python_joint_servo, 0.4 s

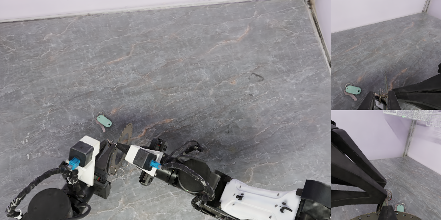R joints 57 103 34 66 -2 -7, 247 90 166, 51 86 -3, 86 -50 14, 2. L joints -43 44 22 1 -12 -5, 245 122 184, 81 -47 -35, -50 -87 0, 14. Camera 127 3 741, 33 -3 -94, -11 -99 0
right.servo_j([1.001, 1.794, 0.596, 1.159, -0.038, -0.131])
right.gripper.move(0.002)
left.servo_j([-0.742, 0.762, 0.383, 0.020, -0.217, -0.085])
left.gripper.move(0.014)

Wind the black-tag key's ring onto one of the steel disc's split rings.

right.servo_j([1.000, 1.798, 0.593, 1.179, -0.040, -0.192])
right.gripper.move(0.000)
left.servo_j([-0.741, 0.763, 0.442, -0.116, -0.211, -0.093])
